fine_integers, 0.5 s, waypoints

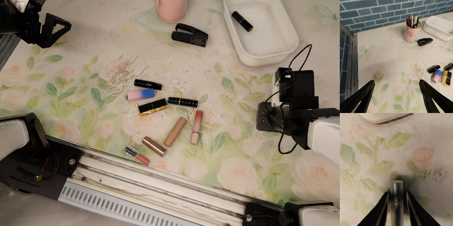R 261 -219 14, 45 10 -89, 21 -98 0, 38. L 268 336 187, 73 -27 -63, -34 -94 1, 92. Camera -94 -62 694, 39 12 -91, 30 -96 0
26134,-21857,1425,-29888,-3163,-7295,3825,26811,33607,18700,26603,-4625,12623,9155

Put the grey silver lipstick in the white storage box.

25912,-22006,1143,-30034,-3248,-7068,0,26789,33587,18684,26601,-4618,12604,9161
